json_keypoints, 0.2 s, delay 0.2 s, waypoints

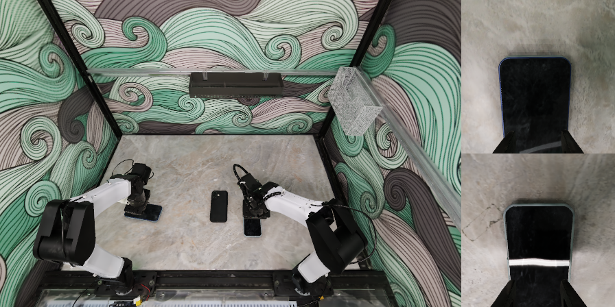R 243 -146 53, 20 5 -98, -1 -100 -5, 40. L 271 324 54, 14 26 -96, 98 -15 11, 41. Camera -137 -51 883, 65 0 -76, 0 -100 0
{"right": {"points": [218.9, -152.0, 170.8, 243.4, -116.1, 55.0, 242.7, -176.1, 51.8]}, "left": {"points": [254.1, 293.0, 168.3, 301.2, 319.1, 56.8, 241.2, 328.2, 50.3]}}

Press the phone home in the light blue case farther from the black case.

{"right": {"points": [197.4, -153.5, 165.5, 224.4, -94.9, 52.2, 223.1, -196.5, 45.2]}, "left": {"points": [254.3, 292.5, 168.8, 301.3, 318.7, 57.4, 242.0, 328.0, 50.9]}}
